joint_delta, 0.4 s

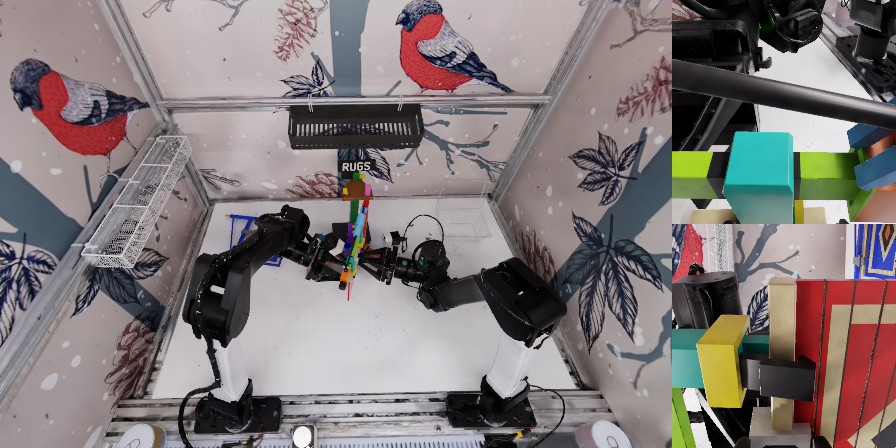R joints 25 107 40 65 -48 89, 338 -10 177, 29 96 0, -1 0 -100, 25. L joints -18 109 82 -59 72 87, 295 41 189, -27 -90 -33, -96 29 -1, 39. Camera -126 65 876, 65 -1 -76, -2 -100 -1

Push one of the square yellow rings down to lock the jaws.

R500502500494502490475 L540537574338512626501
